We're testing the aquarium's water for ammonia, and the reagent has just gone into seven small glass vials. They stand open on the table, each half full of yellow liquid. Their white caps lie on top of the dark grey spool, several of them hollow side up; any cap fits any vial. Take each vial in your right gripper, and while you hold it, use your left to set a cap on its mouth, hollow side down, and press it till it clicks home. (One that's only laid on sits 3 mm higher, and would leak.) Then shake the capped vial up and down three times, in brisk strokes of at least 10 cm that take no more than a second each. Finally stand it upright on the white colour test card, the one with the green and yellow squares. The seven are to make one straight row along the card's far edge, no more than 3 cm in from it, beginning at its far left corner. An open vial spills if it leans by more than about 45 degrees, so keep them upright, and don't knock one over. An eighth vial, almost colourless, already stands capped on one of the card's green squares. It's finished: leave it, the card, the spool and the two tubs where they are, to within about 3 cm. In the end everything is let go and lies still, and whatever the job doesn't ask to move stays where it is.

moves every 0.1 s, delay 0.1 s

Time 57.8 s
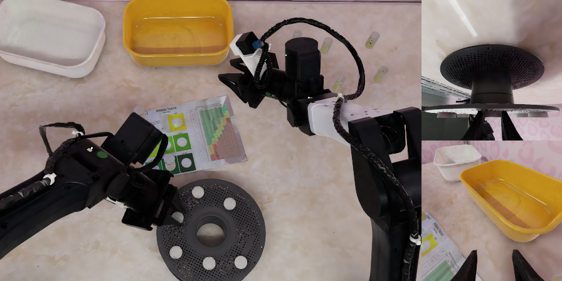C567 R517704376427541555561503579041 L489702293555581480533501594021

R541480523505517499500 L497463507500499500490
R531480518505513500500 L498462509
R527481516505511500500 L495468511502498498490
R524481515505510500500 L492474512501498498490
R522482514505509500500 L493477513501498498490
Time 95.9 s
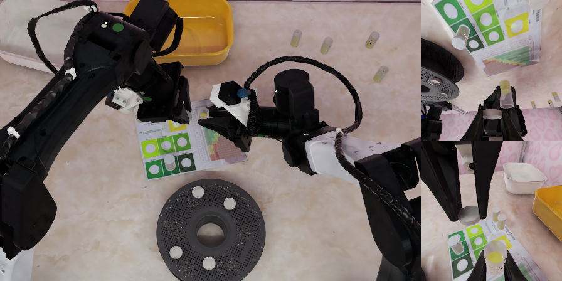C567 R499694341407531522523499597019 L492684337545589494515499599022

R492492489500493501490 L500493510500496500490
R494493490500494501490 L500494506
R497494492499495500490 L500494504
R499495493499496500490 L500494501
R499495493499496500490 L501494501
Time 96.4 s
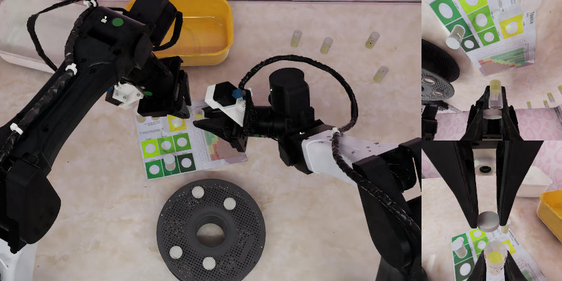C567 R497693340407531520520499598019 L492684339545589495513499599022

R499495492499496500490 L501494502
R499495493499496500490 L500494502
R499495494500496501490 L500495501
R500494496 L500498500
R500494497
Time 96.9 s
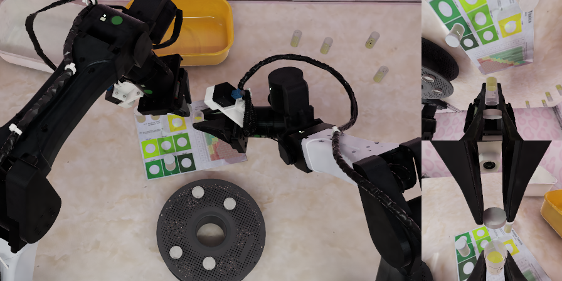C567 R496694339406531516517500599019 L492683340545589496512499599022

R500495499
R500495500
R501496501
R501498501
hold
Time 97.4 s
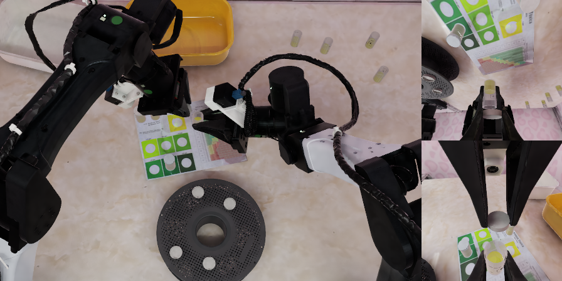C567 R496692338406530515516500599019 L492683340545589496511499599022

hold
hold
R499501500 L504499498500502500490
R498501499 L507499495
R497501498 L508500494500503500490
R496501498 L508505493499503500490
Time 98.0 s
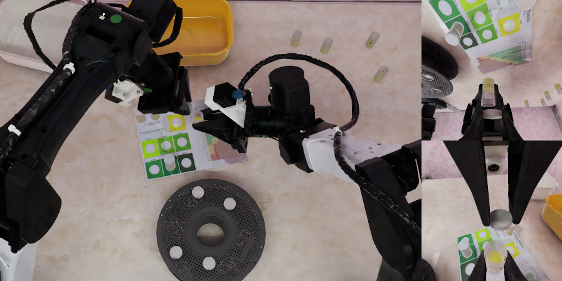C567 R496692338406530515516500599019 L493682340545589496512498599022

R496501497500499500490 L509506492499503500490
R496501497 L509507492498503501490
R497501498 L508508492498503501490
R496501498 L507510493498503501490
R497501498 L505508495
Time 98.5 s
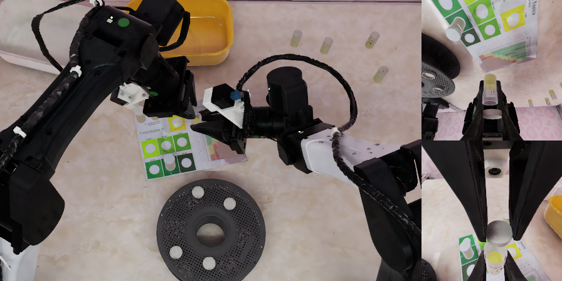C567 R495692337406530514515500599019 L495682338545589495514499599022

R497501499 L503507496
R498501499 L502507497
R498501499 L502506497
L502507497
L502506497
L502506497
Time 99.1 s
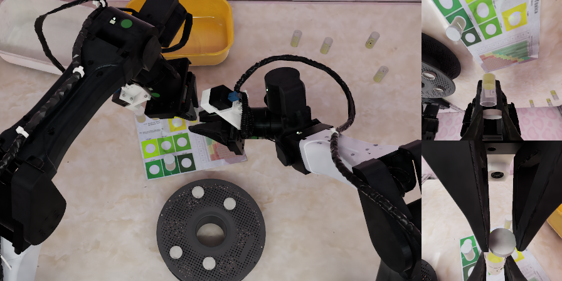C567 R494692337405530513514499599019 L495683338545589494515499599022

R501502501 L502504497
R501502500 L501503498
R501502500 L500502499
R501503500 L499502499
R501502499 L500502499
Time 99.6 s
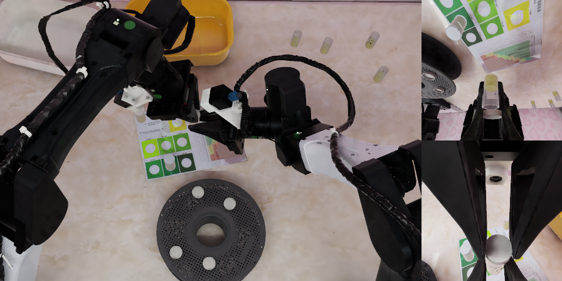C567 R494692337406530514514499599019 L496684337544589493515500599022

R501502499
R501502499
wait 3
R501500501 L501502500
R502500502 L501503500499500500490
R502499502 L501505500
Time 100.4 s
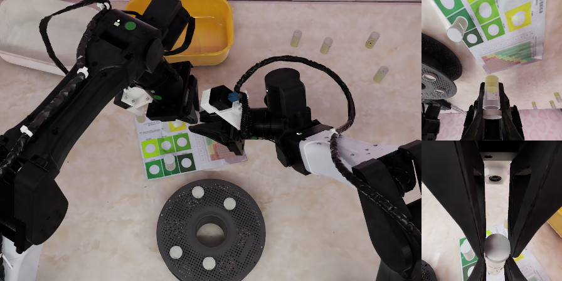C567 R495692337406530514515499599019 L496685337544590492516501599022

R501498502 L501506500498500501490
R501496502 L501506501
R501494502501500500490 L501506501
R500490502503500501490 L500506501499500501490
R499486503505499502490 L499507501
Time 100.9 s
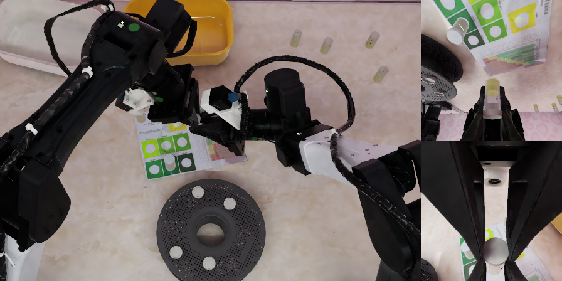C567 R495693337406531514515501599019 L496686337543590491516502599022

R499485503505499503490 L499507500499500502490
R499481503506498504490 L498508500498500502490
R498478504508498504490 L497510500498500503490
R498477504508498504490 L497510500498499503490
R497474504509497505490 L496511499497499504490
R497472504510497506490 L495512499497499504490
R496471504510497506490 L495512499497499504490
